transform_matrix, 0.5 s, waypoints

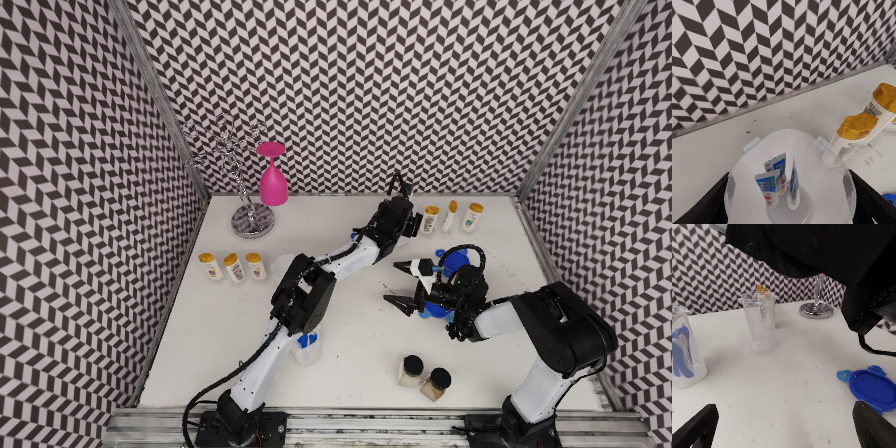R 315 -56 128, 34 94 -9, 94 -34 0, 93. L 547 -105 136, 83 -37 -41, -40 -91 0, 80. Camera -112 75 887, 63 2 -78, 1 -100 -2
right matrix: 0.035 0.941 0.337 0.315 0.085 -0.339 0.937 -0.056 0.996 -0.004 -0.092 0.128; gripper: 0.093
left matrix: 0.376 -0.405 0.834 0.547 -0.167 -0.914 -0.369 -0.105 0.912 -0.001 -0.411 0.136; gripper: 0.080

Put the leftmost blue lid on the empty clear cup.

right matrix: 0.033 0.940 0.340 0.314 0.083 -0.341 0.936 -0.057 0.996 -0.003 -0.090 0.129; gripper: 0.094
left matrix: 0.373 -0.398 0.838 0.530 -0.153 -0.917 -0.368 -0.094 0.915 0.009 -0.404 0.161; gripper: 0.094
